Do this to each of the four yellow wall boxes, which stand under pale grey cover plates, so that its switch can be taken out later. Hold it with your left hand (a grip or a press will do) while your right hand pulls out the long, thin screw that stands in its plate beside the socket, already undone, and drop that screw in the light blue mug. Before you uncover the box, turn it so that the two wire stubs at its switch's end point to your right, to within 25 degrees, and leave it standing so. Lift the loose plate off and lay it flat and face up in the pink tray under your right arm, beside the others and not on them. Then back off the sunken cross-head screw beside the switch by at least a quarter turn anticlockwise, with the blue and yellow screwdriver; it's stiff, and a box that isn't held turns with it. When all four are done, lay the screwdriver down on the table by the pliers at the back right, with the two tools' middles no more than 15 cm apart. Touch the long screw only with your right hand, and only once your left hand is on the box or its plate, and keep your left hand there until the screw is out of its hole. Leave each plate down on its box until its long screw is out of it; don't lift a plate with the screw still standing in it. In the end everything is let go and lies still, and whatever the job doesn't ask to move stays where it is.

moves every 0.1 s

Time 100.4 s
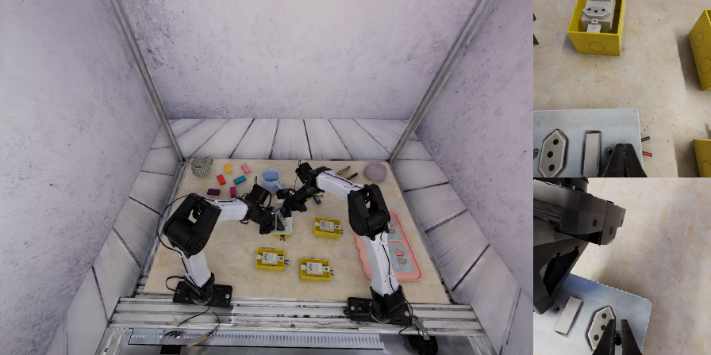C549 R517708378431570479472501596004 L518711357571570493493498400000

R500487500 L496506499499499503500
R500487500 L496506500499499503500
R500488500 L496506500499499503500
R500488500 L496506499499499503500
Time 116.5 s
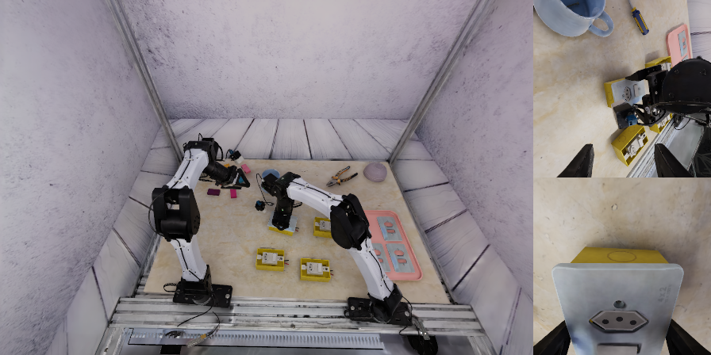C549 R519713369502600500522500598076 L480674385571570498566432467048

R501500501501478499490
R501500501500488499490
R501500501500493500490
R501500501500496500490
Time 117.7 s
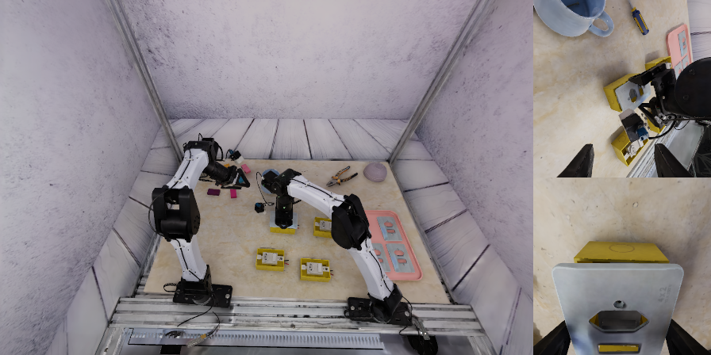C549 R519708369503600500507500600076 L480674385571570498566432467048

R531458503502525501490
R552458505503538503490
R574473505502547502490
R586490508502551502490
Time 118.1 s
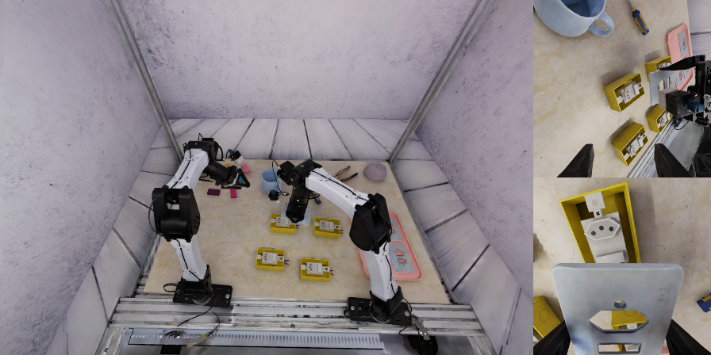C549 R536695368501600501538499592076 L480674385571570498566432467048

R586507506501551501490
R583517505501549501490
R580518505502548501490
R581515506503547501490
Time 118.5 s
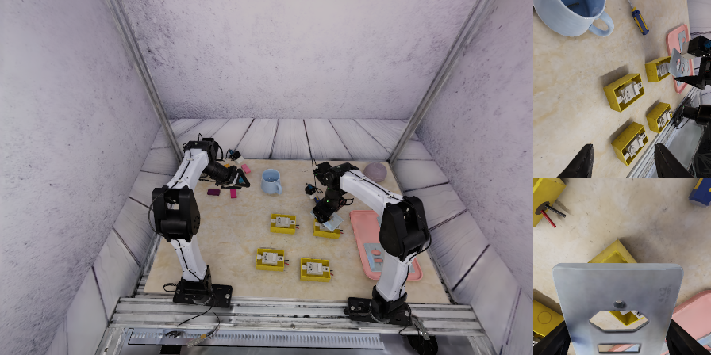C549 R565699365502600497578500563076 L480674385571570498566432467048

R581512507504548501490
R582512507504548501490
R581514508504546500490
R580516509505544500490
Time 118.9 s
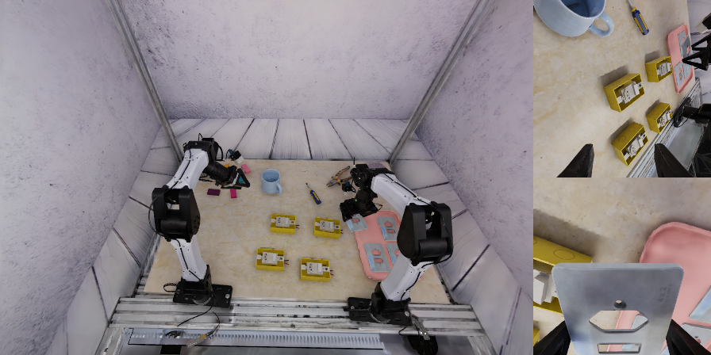C549 R593703365501600498598499519076 L480674385571570498566432467048

R568527509505529500490
R556537508504514499490
R535541506502505499490
R519542506501502500490
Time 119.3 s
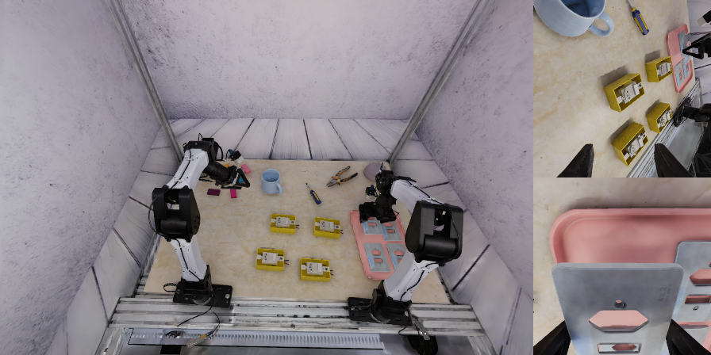C549 R610711364501600500600499498075 L480674385571570498566432467048

R508539502499501500490
R504535497497501501490
R502525498
R503518500
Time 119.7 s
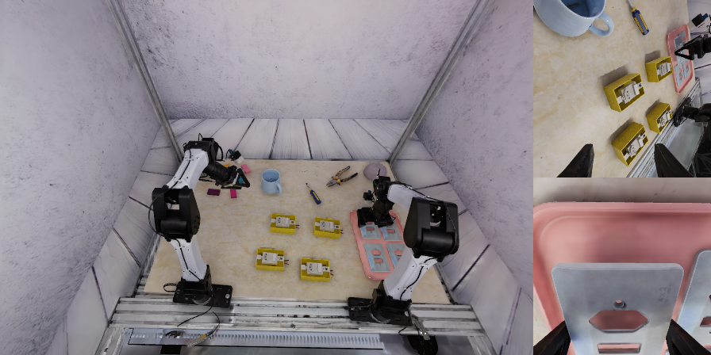C549 R610718364501600499600499499075 L480674385571570498566432467048

R503513501
R503512500
R503511499
R503512498
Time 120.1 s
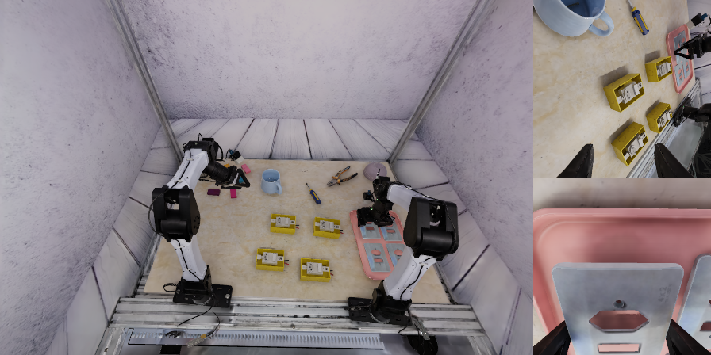C549 R610719364501600499600499499075 L480674385571570498566432467048

R502510498
R501506498
R500502499
hold
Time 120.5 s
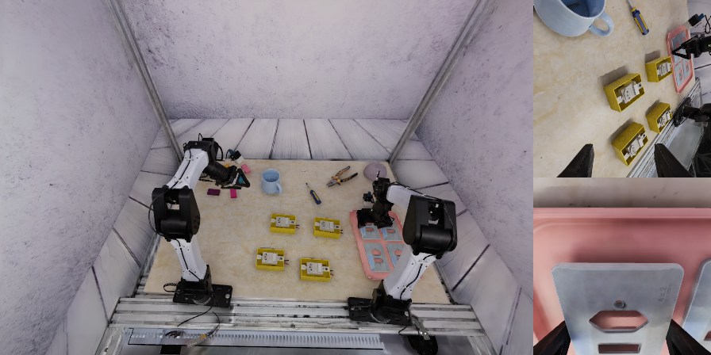C549 R611721364501600498600499499075 L480674385571570498566432467048

hold
R500500499500501500514
R500499499500501500508
R500499500500501500505
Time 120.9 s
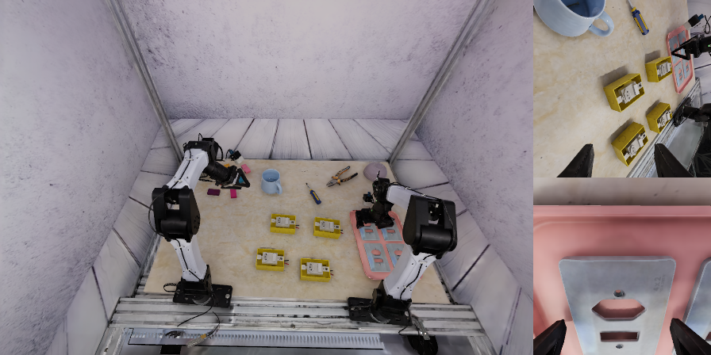C549 R611721364501600498600499499085 L480674385571570498566432467048

hold
R499487497499500500500
R497476494497500501500
R488461511505498502495
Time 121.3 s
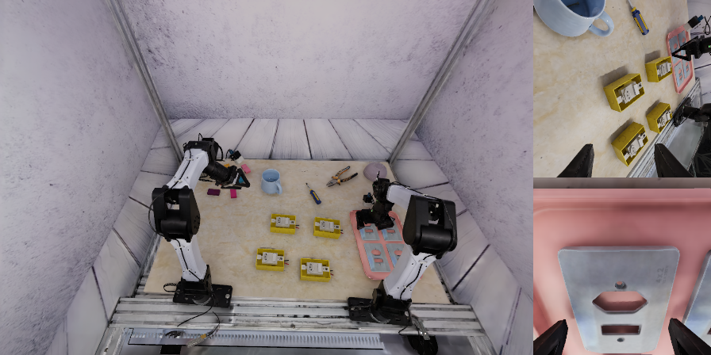C549 R610720363500600495600500498082 L480674385571570498566432467048

R479448531515495502495
R463447552525492504489
R447453563530488505492
R434467563531486506488
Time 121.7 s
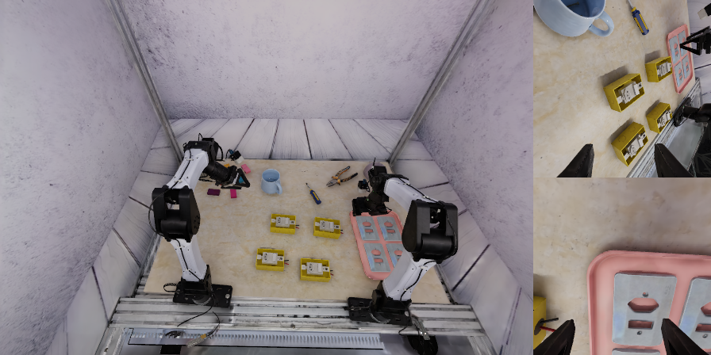C549 R601708375498599514600501507069 L480674385571570498566432467048

R430476562531486507492
R427482559534485507486
R426488556536484508490
R430494548535485508488
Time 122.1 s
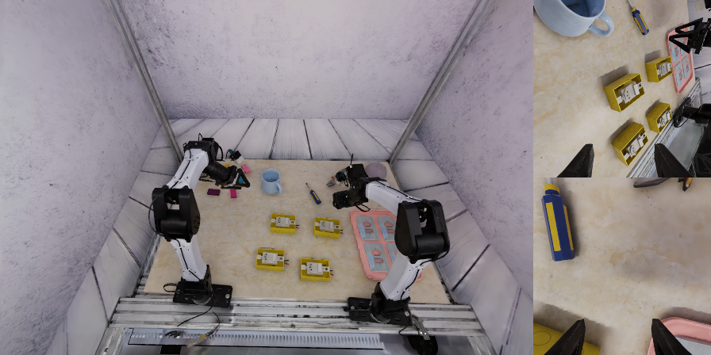C549 R580709388490592537597501524053 L480674385571570498566432467048

R433491548534486508493
R448492539527490507494
R460495529519492505500
R476495519512496504500
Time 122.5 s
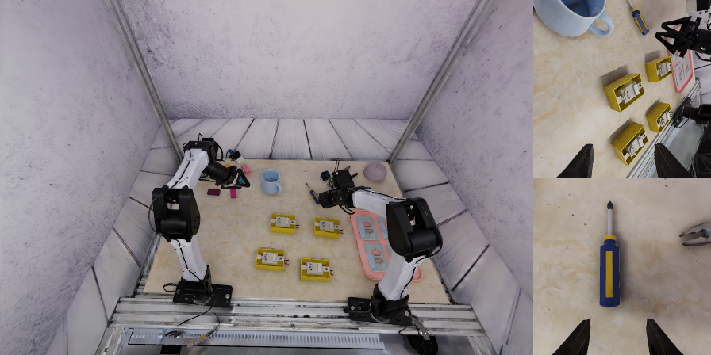C549 R566711395481583553594500534046 L480674385571570498566432467048

R485493514509497503500
R490492511507498503500
R491493508506498502500
R492494506505498502500
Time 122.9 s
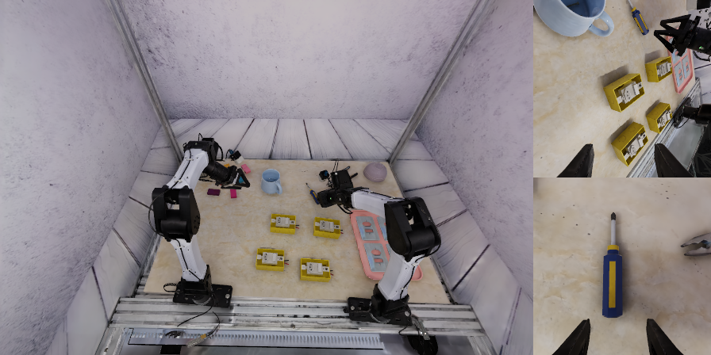C549 R565711397480581556594499535046 L480674385571570498566432467048

R492495506504498502500
R492495505503498502500
R493496504502499501500
R496498502
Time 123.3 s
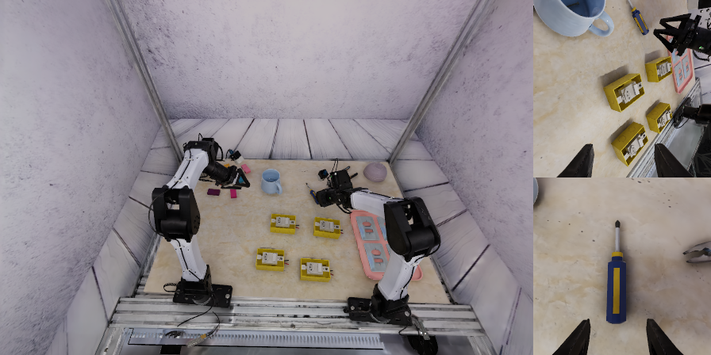C549 R563710398478579558593499536046 L480674385571570498566432467048

R498498502
R500498502
R501498502
R501498502
R501498502
R501498502
R501498501
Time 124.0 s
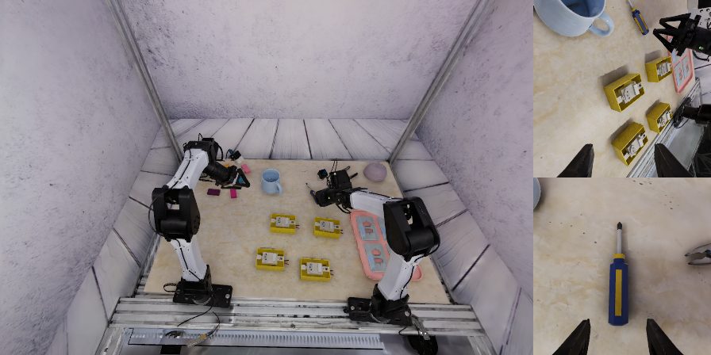C549 R563710398478579558593500536046 L480674385571570498566432467048

hold
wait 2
R498505507501501500500
R495511515503501501500
R493520518
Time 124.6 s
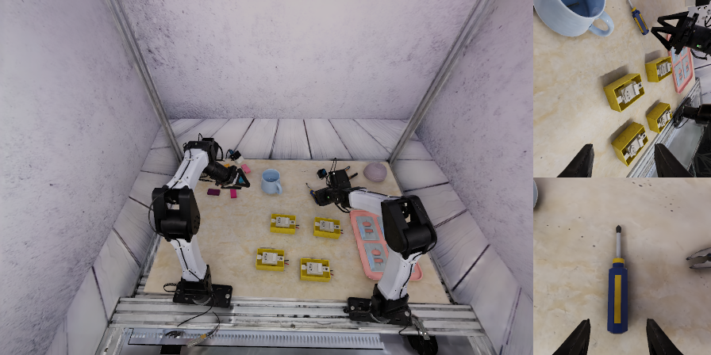C549 R562712401478578558593500535046 L480674385571570498566432467048

R492525518
R493524512501500500500
R494520509
R495510506
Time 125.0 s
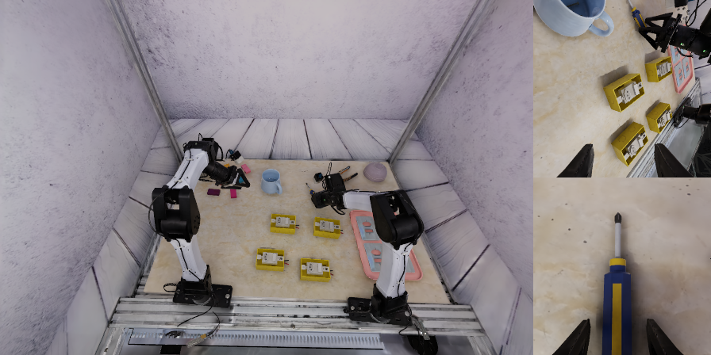C549 R561721403478579557594501535046 L480674385571570498566432467048

R497503505
R497499503
R498499502
hold
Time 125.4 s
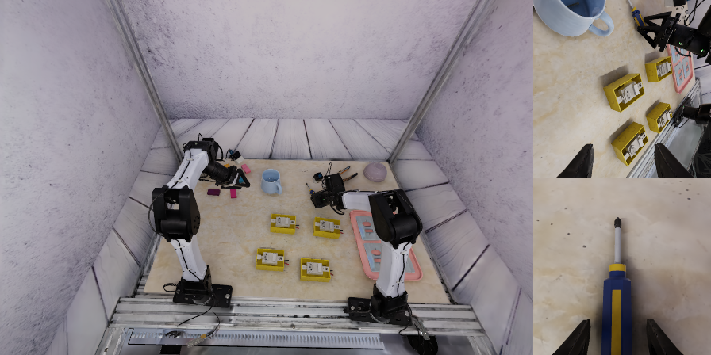C549 R561721404478578558594501535046 L480674385571570498566432467048

R498501500
R498501499
R499502499
R500503498
